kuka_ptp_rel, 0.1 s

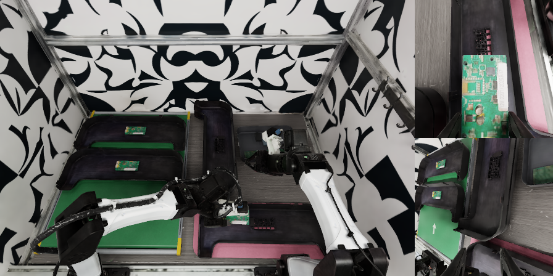R joints 2 74 65 -48 -31 14, 316 -205 224, 45 53 -71, 12 -83 -55, 37. L joints -61 104 73 -23 12 29, 175 -119 114, 5 -59 -81, -99 7 -11, 46. Camera -104 -43 911, 61 -1 -79, -1 -100 1

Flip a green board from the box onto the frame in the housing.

R: PTP_REL {A1 -1.06, A2 0.42, A3 0.11, A4 1.33, A5 2.03, A6 -2.60}
R: GRIP(36.4)
L: PTP_REL {A1 -0.12, A2 0.38, A3 0.33, A4 -0.56, A5 -0.08, A6 -0.46}
L: GRIP(39.3)
